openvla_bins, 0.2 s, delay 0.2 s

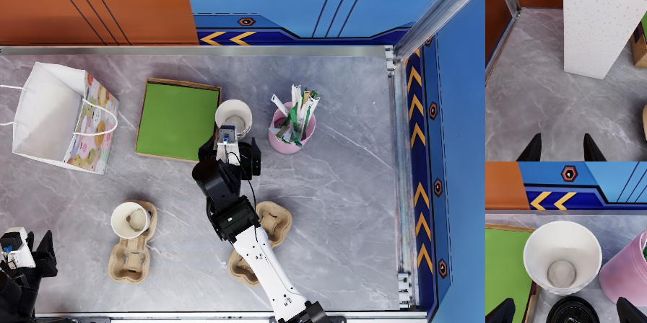R -23 -45 997, 9 -73 67, 100 5 -8, 92. L -473 177 985, -6 -73 69, 100 -7 1, 38. Camera 1152, 0 -14 -99

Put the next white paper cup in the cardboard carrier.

128 128 128 128 128 127 254 128 128 128 128 128 128 105
